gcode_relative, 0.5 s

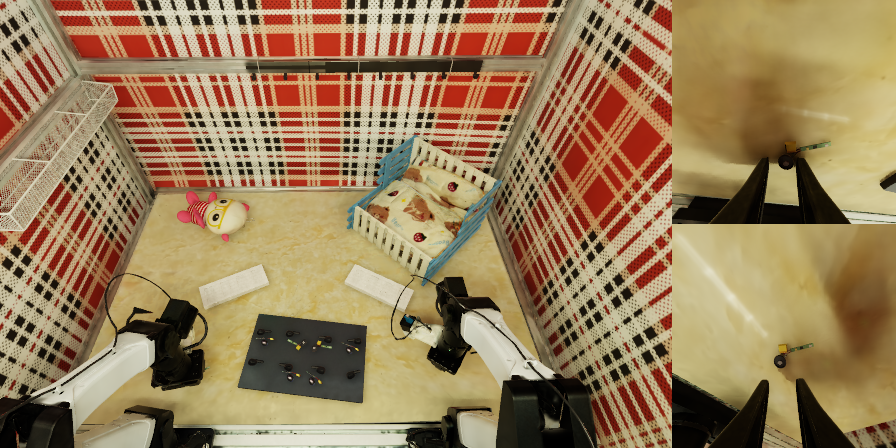R 171 -303 38, 0 -2 -100, 82 -57 1, 27. L 133 286 13, -2 1 -100, 18 -98 -1, 26. Camera -118 -56 885, 64 0 -77, 0 -100 0

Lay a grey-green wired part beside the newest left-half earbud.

T1 G91 G1 X0.0 Y0.0 Z0.0 A0.1 B0.1 C-0.1 S26.9
T2 G91 G1 X-0.5 Y-0.4 Z0.0 A0.0 B0.0 C0.0 S27.2
